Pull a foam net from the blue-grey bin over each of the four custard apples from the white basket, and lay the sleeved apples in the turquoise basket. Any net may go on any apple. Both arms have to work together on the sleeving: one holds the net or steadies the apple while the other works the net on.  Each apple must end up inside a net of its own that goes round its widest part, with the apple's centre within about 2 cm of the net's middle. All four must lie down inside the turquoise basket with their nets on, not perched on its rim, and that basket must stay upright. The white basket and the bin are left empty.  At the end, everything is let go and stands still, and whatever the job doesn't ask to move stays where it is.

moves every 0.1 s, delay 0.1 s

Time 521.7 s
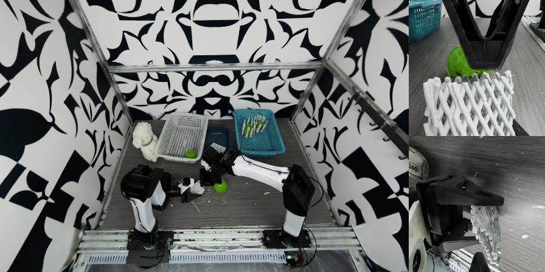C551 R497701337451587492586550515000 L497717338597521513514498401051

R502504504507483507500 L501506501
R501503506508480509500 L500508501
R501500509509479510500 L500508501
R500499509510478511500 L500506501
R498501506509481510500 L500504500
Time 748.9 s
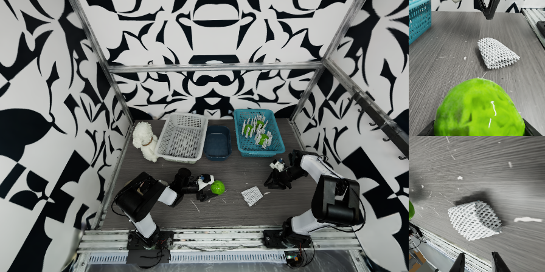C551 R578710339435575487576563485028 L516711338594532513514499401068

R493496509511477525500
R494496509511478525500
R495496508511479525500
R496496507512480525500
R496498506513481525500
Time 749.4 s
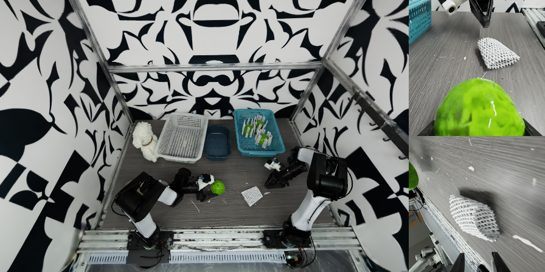C551 R579715341425559469560580508028 L516711338594532513514499401068

R497499506513482524500
R496496506511488520500
R495495506507493515500
R495495505503497511500
R495497506501499508500
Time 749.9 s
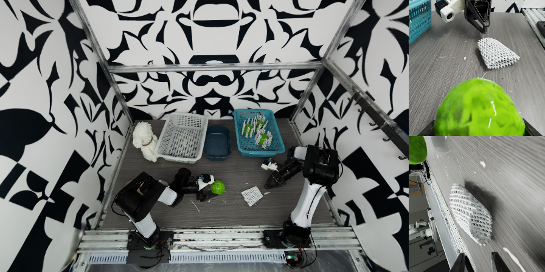C551 R579717341423550461545587522028 L516711338594532513514499401068

R495499505499500507500
R496500505498500506500
R496500505498500506500
R496499504498501505500
R496496503499501505500
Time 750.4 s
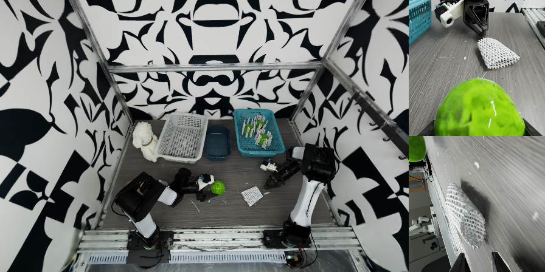C551 R580721341422546458542589519028 L516711338594532513514499401068

R496493504500501504500
R496492504501502504500
R495492504501502504500
R495492504500502504500
R495493504500502504500
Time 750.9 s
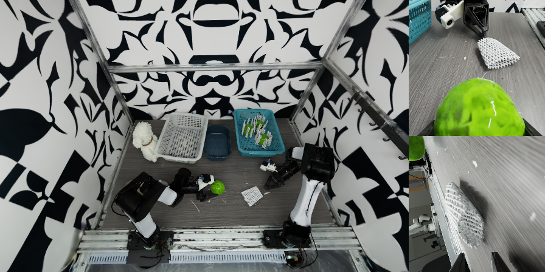C551 R580720342422546457541589520028 L516711338594532513514499401068

R496494504500502504500
R496496503500502503500
R497498502
R499500501
hold
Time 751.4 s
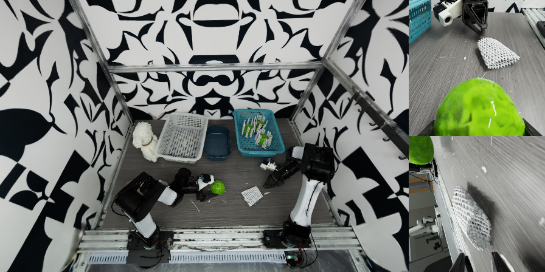C551 R579719342420543459539590519028 L516711338594532513514499401068

hold
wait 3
R493502496
R487503493
R481504490
R479503490
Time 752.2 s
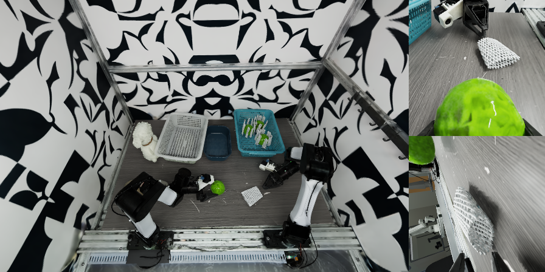C551 R574720339420540456537591517028 L516711338594532513514499401068

R481501493503502498500
R482499495505502498500
R483495496505502498500
R484493496504502499500
R486488497504503499500
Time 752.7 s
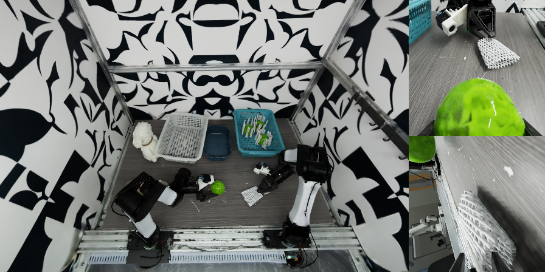C551 R567719336420541456537591517028 L516711338594532513514499401067

R488485497503503499500
R489481497503503499500
R490480497503502499500
R493485497
R496489497
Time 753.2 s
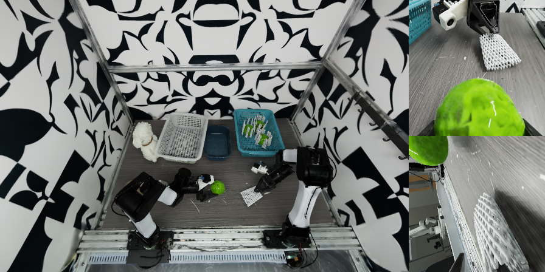C551 R564714335420543458538590521028 L516711338594532513514499401067

R498494497
R498495497
R499495497
R499495497
R499496498
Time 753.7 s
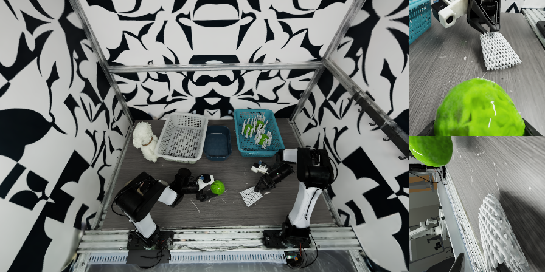C551 R564713335420543458538590520028 L516711338594532513514499401067

R499497499
hold
hold
hold
hold
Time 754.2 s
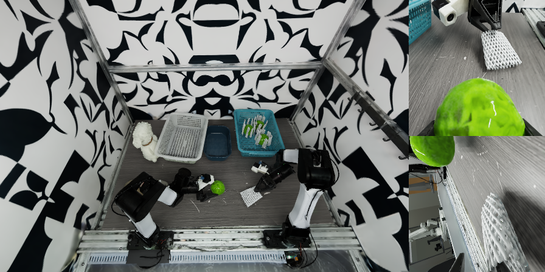C551 R564712334420543459538590519028 L516711338594532513514499401067

R500501500500500500495
R500501500500500500495
R500501501500500500490
R500501501500500500490
R500501501500500500490
R500501501500500500492
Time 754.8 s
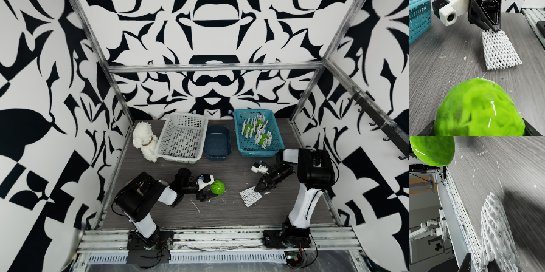C551 R564712334420543459538590519010 L516711338594532513514499401067

R500501501500500500494
R500501501500500500495
R500501501500500500495
hold
hold
